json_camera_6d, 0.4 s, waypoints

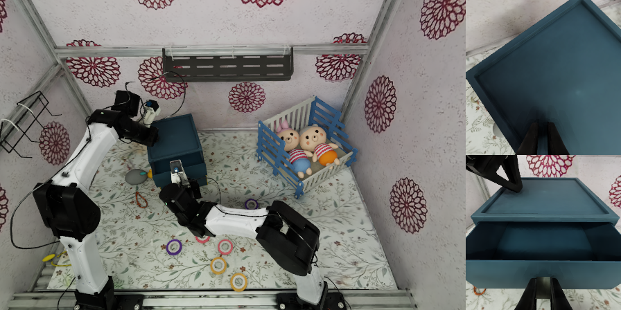R -174 77 844, -28 -50 82, 96 -23 18, 15. L -279 -59 904, 22 13 97, 93 28 -25, 9. Camera 884, -1 -64 -76
{"right": {"position": [-0.174, 0.077, 0.844], "rotation": [-0.103, -0.831, -0.547, 0.956, -0.235, 0.177], "gripper": 0.015}, "left": {"position": [-0.279, -0.059, 0.904], "rotation": [0.299, -0.952, 0.059, 0.928, 0.276, -0.249], "gripper": 0.009}}

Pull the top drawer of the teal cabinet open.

{"right": {"position": [-0.144, 0.153, 0.784], "rotation": [-0.102, -0.836, -0.539, 0.960, -0.224, 0.165], "gripper": 0.005}, "left": {"position": [-0.280, -0.050, 0.909], "rotation": [0.298, -0.949, 0.101, 0.930, 0.266, -0.254], "gripper": 0.008}}
